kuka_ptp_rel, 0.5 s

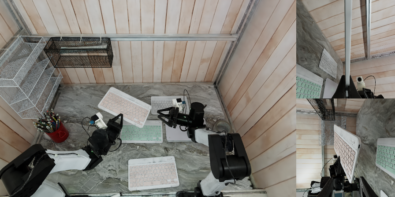R joints 3 93 39 40 -66 73, 356 -131 194, 35 93 -10, 2 -11 -99, 41. L joints -44 89 28 58 -23 -74, 345 63 201, 93 -36 -4, -6 -28 96, 5. Camera -119 -60 908, 63 -2 -78, -2 -100 0

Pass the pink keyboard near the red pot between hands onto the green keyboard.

R: PTP_REL {A1 -10.80, A2 18.28, A3 36.94, A4 -58.68, A5 8.08, A6 -45.55}
R: GRIP(42.1)
L: PTP_REL {A1 -8.15, A2 2.39, A3 10.23, A4 -17.28, A5 -12.80, A6 43.15}
L: GRIP(0.0)
